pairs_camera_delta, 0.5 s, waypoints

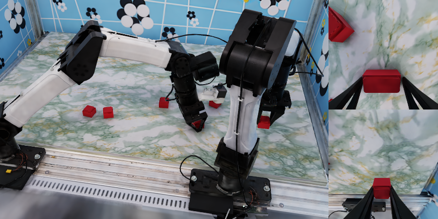R 285 31 925, 0 78 63, 99 11 -13, 30. L 94 32 1023, 24 71 66, 24 61 -75, 80. Camera 687, 0 -77 -63

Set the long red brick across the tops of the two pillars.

R: position x=-1 y=+0 z=+0 rotation rx=+0.2 ry=+0.2 rz=-0.1 grip=-30 | L: position x=+2 y=-9 z=-4 rotation rx=+0.5 ry=+0.4 rz=-1.2 grip=-1
